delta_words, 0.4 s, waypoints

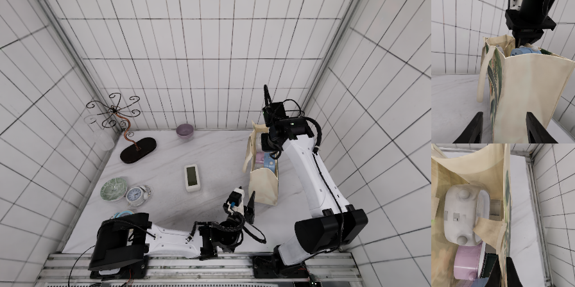R 240 517 434, 27 83 49, 96 -24 -13, 5. L 112 573 257, 44 -5 90, 87 -22 -44, 45. Camera 800, 0 76 65, 100 0 0

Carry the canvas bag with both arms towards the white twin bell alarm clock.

R up 1 tipaway 0 close 5 L right 15 down 22 away 30 tipaway 3 cw 2 open 1
